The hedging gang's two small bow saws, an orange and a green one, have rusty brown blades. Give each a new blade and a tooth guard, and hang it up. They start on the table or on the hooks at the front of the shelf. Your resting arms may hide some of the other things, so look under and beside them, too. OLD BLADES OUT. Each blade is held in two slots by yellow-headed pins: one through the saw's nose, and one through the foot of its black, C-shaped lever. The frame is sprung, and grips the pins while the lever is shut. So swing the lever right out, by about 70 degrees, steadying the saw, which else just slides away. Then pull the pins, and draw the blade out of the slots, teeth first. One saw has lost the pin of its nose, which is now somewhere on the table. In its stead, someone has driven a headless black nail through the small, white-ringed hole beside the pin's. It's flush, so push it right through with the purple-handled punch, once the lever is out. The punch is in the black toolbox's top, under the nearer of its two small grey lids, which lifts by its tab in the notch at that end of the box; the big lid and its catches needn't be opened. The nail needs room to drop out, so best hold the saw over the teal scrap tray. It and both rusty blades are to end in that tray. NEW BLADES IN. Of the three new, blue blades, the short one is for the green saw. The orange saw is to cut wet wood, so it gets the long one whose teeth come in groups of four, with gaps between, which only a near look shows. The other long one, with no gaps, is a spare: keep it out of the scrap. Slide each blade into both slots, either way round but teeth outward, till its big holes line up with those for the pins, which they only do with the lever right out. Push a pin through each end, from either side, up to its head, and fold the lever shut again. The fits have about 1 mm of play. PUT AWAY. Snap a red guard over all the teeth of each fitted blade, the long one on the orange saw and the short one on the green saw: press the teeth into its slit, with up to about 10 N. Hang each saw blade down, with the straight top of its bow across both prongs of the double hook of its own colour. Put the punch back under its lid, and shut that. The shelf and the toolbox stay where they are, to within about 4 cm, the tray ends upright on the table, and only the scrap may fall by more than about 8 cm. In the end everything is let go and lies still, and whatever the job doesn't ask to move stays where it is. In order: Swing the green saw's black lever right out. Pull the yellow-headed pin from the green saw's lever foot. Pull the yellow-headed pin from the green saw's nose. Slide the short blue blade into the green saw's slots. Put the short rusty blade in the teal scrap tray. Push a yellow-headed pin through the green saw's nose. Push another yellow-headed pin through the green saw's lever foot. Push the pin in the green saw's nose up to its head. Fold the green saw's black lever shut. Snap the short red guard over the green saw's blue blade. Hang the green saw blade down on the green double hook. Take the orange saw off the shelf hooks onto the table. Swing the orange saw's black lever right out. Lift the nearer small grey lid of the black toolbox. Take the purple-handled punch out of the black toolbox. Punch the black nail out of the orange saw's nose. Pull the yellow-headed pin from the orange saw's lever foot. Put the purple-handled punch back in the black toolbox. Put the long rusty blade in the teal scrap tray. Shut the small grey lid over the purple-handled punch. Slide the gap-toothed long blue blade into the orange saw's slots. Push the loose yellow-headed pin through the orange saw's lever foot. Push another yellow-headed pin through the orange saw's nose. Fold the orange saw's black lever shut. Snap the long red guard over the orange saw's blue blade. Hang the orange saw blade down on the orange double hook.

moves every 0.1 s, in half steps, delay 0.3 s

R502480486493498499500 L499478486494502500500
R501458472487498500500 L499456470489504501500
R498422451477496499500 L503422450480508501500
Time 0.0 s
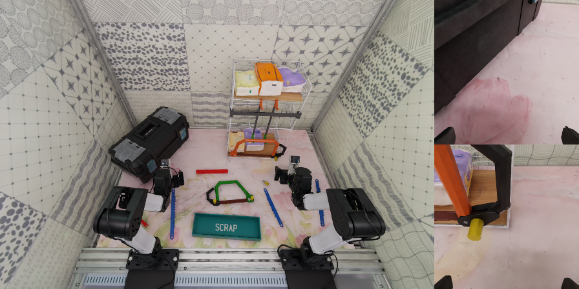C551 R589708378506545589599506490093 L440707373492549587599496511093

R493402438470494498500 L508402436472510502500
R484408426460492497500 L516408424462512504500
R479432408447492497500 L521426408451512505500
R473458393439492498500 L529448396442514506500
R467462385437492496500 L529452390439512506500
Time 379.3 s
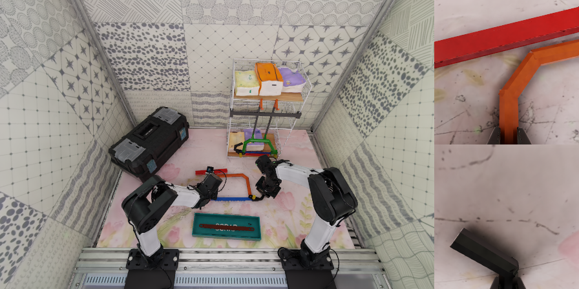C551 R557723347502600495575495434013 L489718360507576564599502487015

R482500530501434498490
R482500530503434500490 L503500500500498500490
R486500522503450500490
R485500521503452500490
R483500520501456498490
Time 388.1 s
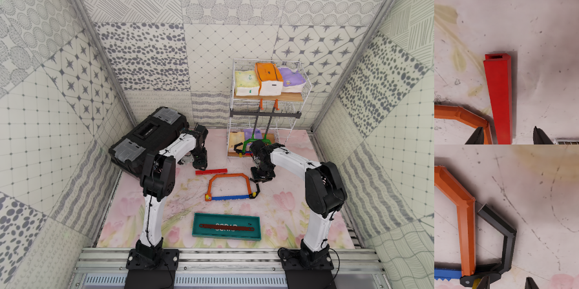C551 R554710358505600499600495507032 L483706382517598502492500600044

L498506490
L500504494
hold
hold
hold
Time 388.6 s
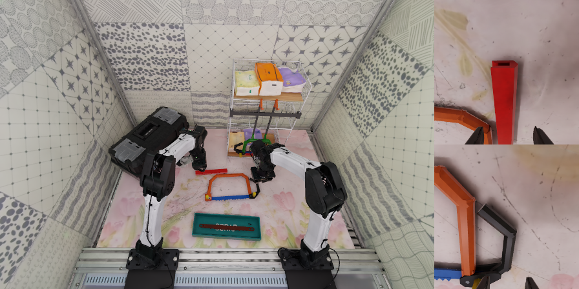C551 R554710358505600499600495507032 L482707380517599500489502599044

hold
L500496503
L500496503
L500496503
L500496503
L500496503
L500496503
L500496503
L500496503
L500496503
L500496503
L502510501
L503524500
L504536498
L504546498
L504544498
L506542500
L504538498
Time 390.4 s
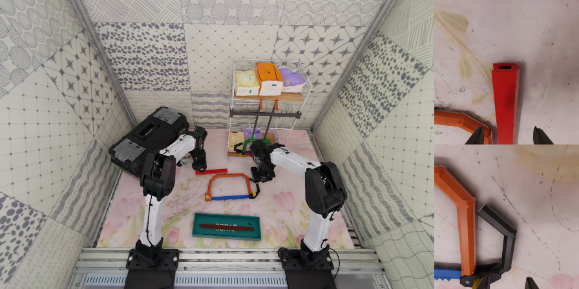C551 R554710358505600499600495507032 L482709380517599499489503599044

L505536497
L505534497
L505536497
L504536495
L504532495
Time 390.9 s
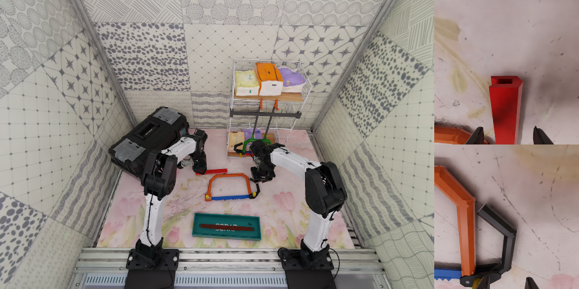C551 R554710358505600499600495507032 L482714380517599499489503599044

L504526495
L504520495
L504518493
L504518493
L504514493
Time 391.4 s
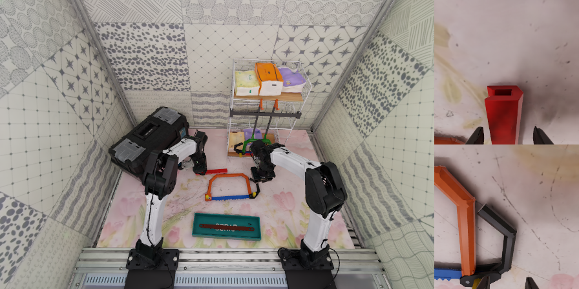C551 R554710358505600500600495507032 L483716380517599499489502599044

L503508497
L501504498
L501502498
hold
hold
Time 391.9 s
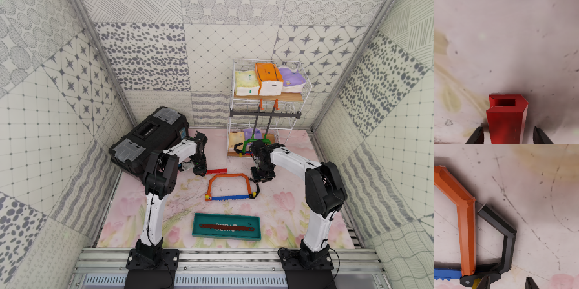C551 R554710358505600500600495507032 L482718380517599499489503599044

R523494491500506500500 L501500498500500500460
R545486481500514500500 L501500498500500500460
R566478472500522500500 L501500498500500500477
R576472473500526500500 L498498499500500500477
R573474470500524500500 L498498499500500500477
